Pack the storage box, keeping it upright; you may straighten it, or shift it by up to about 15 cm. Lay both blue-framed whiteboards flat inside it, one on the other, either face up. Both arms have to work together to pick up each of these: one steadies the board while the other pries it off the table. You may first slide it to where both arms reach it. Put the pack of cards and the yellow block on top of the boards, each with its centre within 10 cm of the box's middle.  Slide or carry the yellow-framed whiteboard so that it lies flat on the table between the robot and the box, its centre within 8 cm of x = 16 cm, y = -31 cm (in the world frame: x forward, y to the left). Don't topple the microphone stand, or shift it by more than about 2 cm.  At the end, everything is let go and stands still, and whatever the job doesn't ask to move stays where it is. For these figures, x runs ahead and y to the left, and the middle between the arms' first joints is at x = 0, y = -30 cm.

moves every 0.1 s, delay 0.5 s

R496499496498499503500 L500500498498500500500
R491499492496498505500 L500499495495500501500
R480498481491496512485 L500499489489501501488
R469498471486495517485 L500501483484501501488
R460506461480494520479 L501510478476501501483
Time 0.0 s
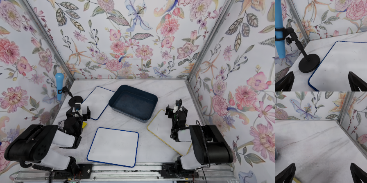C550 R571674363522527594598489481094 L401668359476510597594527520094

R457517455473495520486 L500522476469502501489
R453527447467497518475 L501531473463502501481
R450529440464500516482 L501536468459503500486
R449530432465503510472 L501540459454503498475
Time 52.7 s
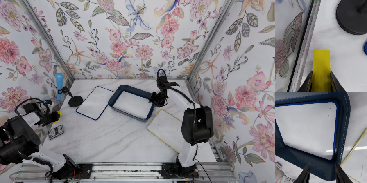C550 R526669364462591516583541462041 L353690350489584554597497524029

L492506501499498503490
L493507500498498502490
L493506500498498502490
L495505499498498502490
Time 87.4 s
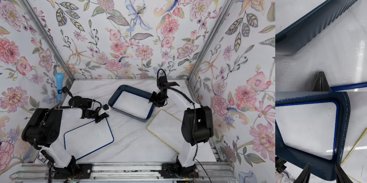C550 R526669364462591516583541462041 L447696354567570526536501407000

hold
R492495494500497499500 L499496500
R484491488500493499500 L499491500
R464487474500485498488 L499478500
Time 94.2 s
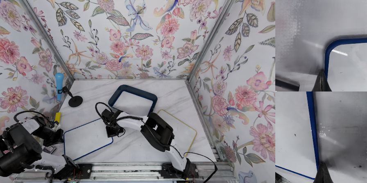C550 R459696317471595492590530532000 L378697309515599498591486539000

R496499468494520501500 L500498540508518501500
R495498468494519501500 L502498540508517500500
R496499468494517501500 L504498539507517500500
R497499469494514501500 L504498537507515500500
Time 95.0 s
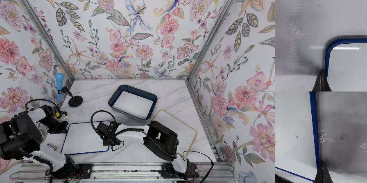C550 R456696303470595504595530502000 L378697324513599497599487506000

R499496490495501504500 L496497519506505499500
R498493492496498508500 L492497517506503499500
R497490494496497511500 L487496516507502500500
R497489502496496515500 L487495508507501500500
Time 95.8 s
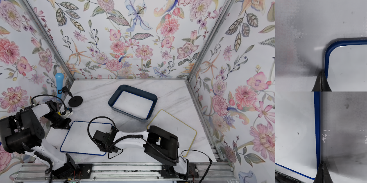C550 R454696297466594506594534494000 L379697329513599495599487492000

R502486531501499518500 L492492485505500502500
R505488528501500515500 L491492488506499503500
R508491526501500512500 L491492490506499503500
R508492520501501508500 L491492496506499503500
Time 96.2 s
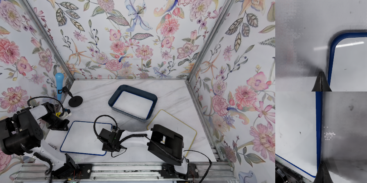C550 R455696298453588500588547497000 L378697325515599496599485493000

R508493515501501505500 L491492502506500504500
R507493510500501503500 L491492506506500504500
R506493507 L492493508505501503500
R506493507 L491493509505500503500
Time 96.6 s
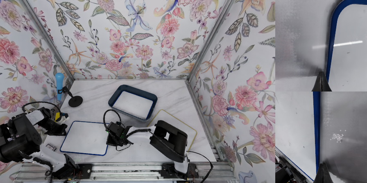C550 R456696306442582500581558496000 L378697317516599496599484496000

R506493506 L491493509505500503500
R506493506 L491493510505500503500
R506493506 L492493510505500503500
R505494505 L493494510505500503500
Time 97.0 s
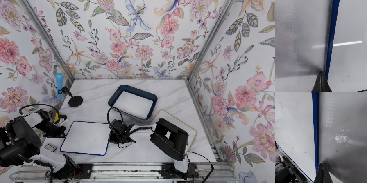C550 R457696309439580500579561497000 L378696315516599497599484496000

R503494502 L494495509504500503500
R500494500 L496497506503500502500
R498494499 L498499504
R497494500 L499500502
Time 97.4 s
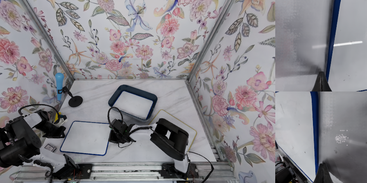C550 R458696310439579501579561496000 L377696315515599498599485496000

R496494500
R495494501
R495494501
R495495501
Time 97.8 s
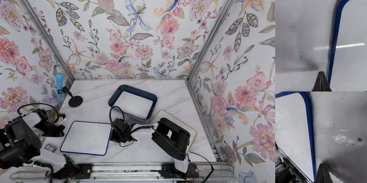C550 R459696310440580501580560495000 L375695317513599501599487496000

R495495501
R496496501
R496496501
R494497503502501503500 L501503502500501499500
R492498505502502504500 L502505503
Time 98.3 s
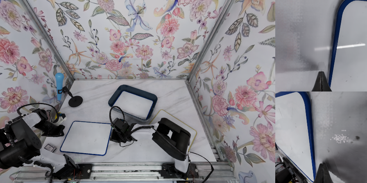C550 R460695310440580501580560495000 L375695317512599501599488495000

R493500506502502503500 L503507504499502499500
R495504505501503501500 L504509503498503499500
R497507503 L504510502497502498500
R498508502 L505510501497502498500
R499509501 L504508500497502498500
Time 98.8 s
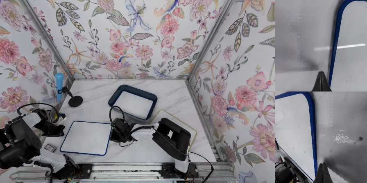C550 R458694311438579502578562496000 L375695318512599502599488495000

R499509500 L503506500498501499500
R500509500 L503506500
R500509500 L503505499
R500509499 L504505499497501499500
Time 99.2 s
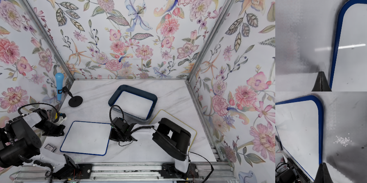C550 R457693312436577504577564496000 L375696318513599502599487495000

R500507499 L503505499
R499503499 L502503499
hold
L500501498
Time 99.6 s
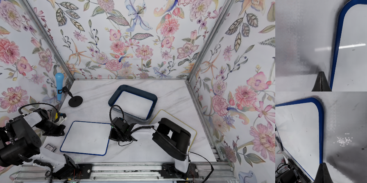C550 R457694313436577505577564495000 L375696319513599502599488494000

L500501498
L500501498
L500501498
L500501498
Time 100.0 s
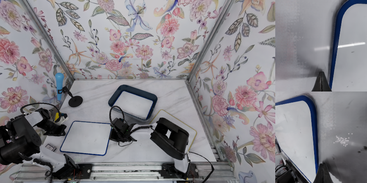C550 R457696312438578504578563494000 L376697319514599500599486493000

L500501498
L500501498
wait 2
R501501500
R503503498499499499500
R504504498
R504504498
R504504498
R503503498
R503503498
R503503498
R503503498
R503503498
R503503498
R503503498
R503503498
R503503498
R503503498
R503503498
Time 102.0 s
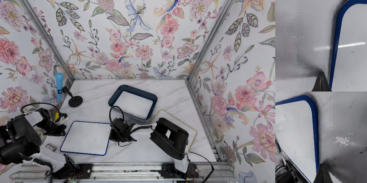C550 R457696312438578504578563494000 L376697319514599500599486493000

R503503498
R503503499
R503502499 L509501499
R503502499 L516501498
R503502498499500498500 L523500497
R503502498 L528500496
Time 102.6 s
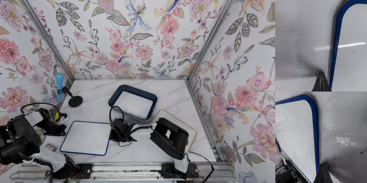C550 R457696312437578504577563495000 L376697319514599500599486493000

R500500500500500500500 L500500500500500500500
R500500500 L500500500
L497500501
L498500501
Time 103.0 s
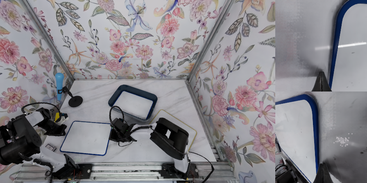C550 R457696312437578504577563495000 L377697319511599499599489493000

L498500501
L498500501
L498500502
L498500501
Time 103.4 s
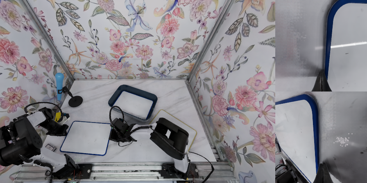C550 R457696312437578504577563495000 L378697319511599498599489493000

L498500501
L500500501
L503499499501500498500
L504499498
L504499498
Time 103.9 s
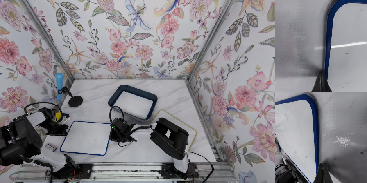C550 R457696312437577504577563495000 L378697319511599498599489493000

L504499498
L504499498
L504499498
L504499498
L504499498
L503499498
L503499498
L503499499
L503499499
L503499499
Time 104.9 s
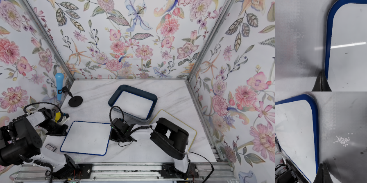C550 R457696312437577504577563495000 L378697319512599499599488493000

L502499499
L502499499
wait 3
L499499502
L498499502
L498499503
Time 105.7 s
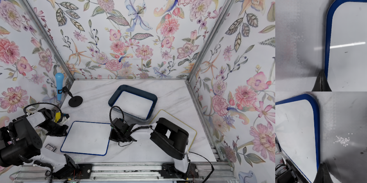C550 R457696312437577504577563495000 L379697318513599499599487493000

L497499503
R501501499499500499500 L502499502
R503502498499500498500 L506499502
R503502498 L509499501
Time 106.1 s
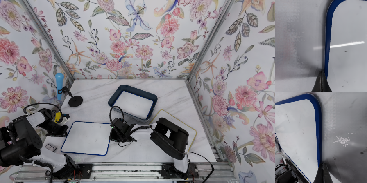C550 R457696312437577504577563495000 L380697317514599499599486494000

R503502499499500498500 L512499501
R501501499 L513499501
R498501499 L512499500
R493500499 L512499500500500497500
R489499500 L511499500500500496500
R489499500 L511499500500500496500
R490500500 L510499500501500496500
R489499500 L510499500501500496500
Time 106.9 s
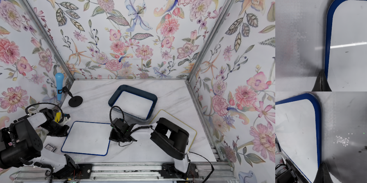C550 R457696312437578504578563494000 L380697318510600499599490493000

R488499500 L510499500501500496500
R487497500501500504500 L510499500500500496500
R486495501501499507500 L510499500500500496500
R484494501502499511500 L509499499500500496500
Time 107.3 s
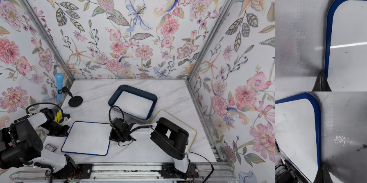C550 R458696312439579503579561493000 L381697318510600499599490493000

R483492501503499514500 L509499498499500496500
R482490502503499518500 L509499497499500496500
R481488502503498522500 L509499497499500496500
R481487502504498525500 L509499496499500495500
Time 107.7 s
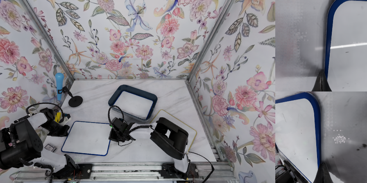C550 R458696312441581502580559493000 L381697318509600500599491494000

R482486502504498527500 L510499496499500495500
R484487501504498526500 L510499495498500495500
R486489501503498525500 L510499495498500495500
R487486501503498524514 L510499495498500495500
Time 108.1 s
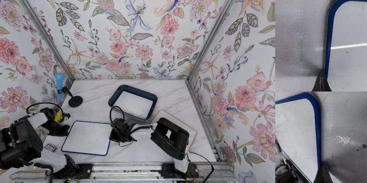C550 R458696312435576504576565493000 L380697319509600501599491494000

R487483500503498522506 L510499495498500495500
R487477500503499520507 L511499494498500495500
R488473500502499518500 L514500493497500493500
R487466500502498518509 L513500494498500493500
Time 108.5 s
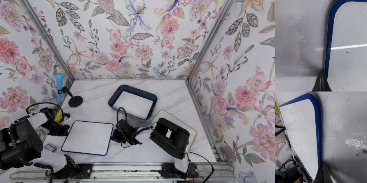C550 R457696312422563505562578494000 L380697319508600501599492494000

R486462501502498519506 L513500493498500493500
R484453501503497521505 L513500493498500493500
R483444502505498522500 L513500493498500493500
R481438504506498522500 L512500493498500494500
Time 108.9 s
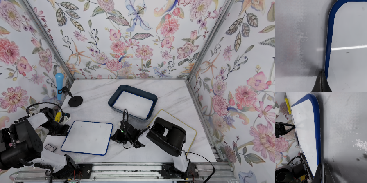C550 R457695312415552506551586494006 L380697319507600501600493494000

R480432505506498523500 L512500494498501494500
R476420506508498524514 L510500494497500495500
R473407507509497524514 L510500494497500495500
R468397508510497525519 L506500493497500494500
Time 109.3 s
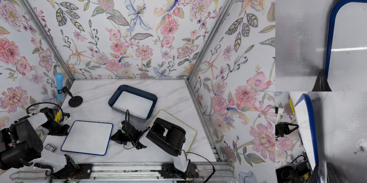C550 R458694311413548505548587490013 L380697319508600502600493494000

R464390508511497526512 L503500493497500494500
R460386509512497526518 L499500493497501494500
R459386507512497526513 L498502493496501494500
R463396502511497523515 L501503493496502494500
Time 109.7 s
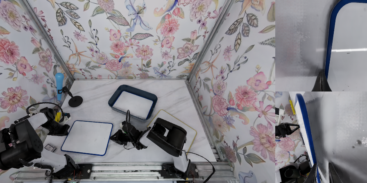C550 R458692310412548505547587486026 L380697320507600502600493494000

R470413499508497518509 L501504493496502494500
R482440499505498511508 L499505494496501496500
R490456501504499507500 L494506495496501500500
R495462503504500507500 L486507498497501504500
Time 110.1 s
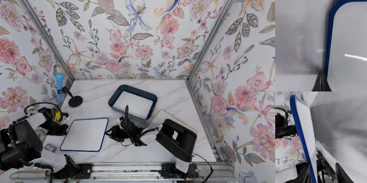C550 R451672313407537507536593490049 L378696320508600503600492495000

R495458503505500510500 L482507499498501506500
R494454504507500512500 L480508500498501508500
R493452504507500513500 L481508501498501508500
R493450504508500514500 L481507501499501508500
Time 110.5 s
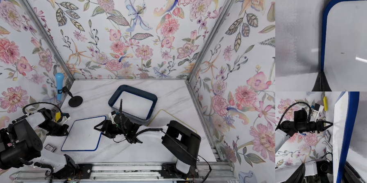C550 R444661312405531504531595492061 L383695318518598502598482494000

R494453504507500514500 L481507501499501509500
R496460503506500512500 L482507501499501509500
R497473503505500508500 L482508501499500509500
R498488503503500504500 L482508501499500509500
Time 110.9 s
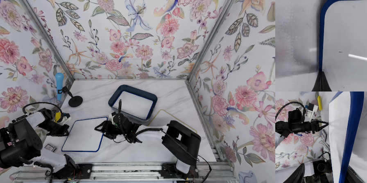C550 R444662312406534504534594491061 L384695318521598501598480494000

R500498502 L482508501499500509500
R501503501 L482508501499500508500
R501505501 L482507501499500508500
R501505500 L483507501499500508500
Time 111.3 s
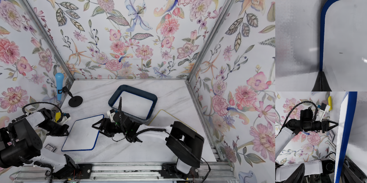C550 R442651312403524505524597496061 L383695318521598500598480494000

R501505500 L483507501499501508500
R501505500 L483507501499500508500
R501505500 L483507501499500508500
R501505500 L483507501499500508500
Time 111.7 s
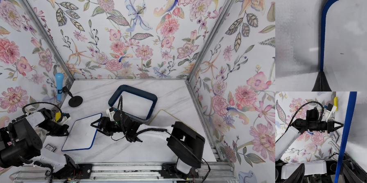C550 R442649313403522506522598498061 L383695318520598500598480494000

R500504500 L483507501499500508500
R501505499 L483507501499500508500
R501504499 L483507501499501508500
R501504500 L483507501499501508500
R501504500 L483507501499500508500
R501511500498501494495 L483507501499500508500
R502519500497502488495 L483507501499500508500
R500522501497502481485 L483507501499500508500
R497519502497502476487 L483507501499500508500
R491510502498501475480 L485506501499500508500
R490512501498500474486 L489504501500501506500
R491518500498500476485 L491500503501500505500
R493525498497500478492 L492500503502500505500
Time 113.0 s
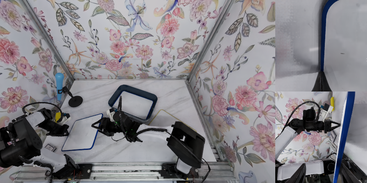C550 R443654313405530505530595496051 L383695318520598500598480493000

R500530497496500482482 L492500503502500505500
R504530496496500486486 L492500503502500505500
R506527497497500490484 L492500503502500505500
R504522498498501493491 L492500503502500505500
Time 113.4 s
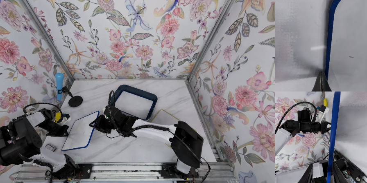C550 R438648314410544506544590498028 L381697318518598498598482494000

R502518498498500495494 L492500503502500505500
R498512499499500498495 L493500503501500504500
R497511499499500498495 L493500503501500504500
R497510499 L493500503501500504500
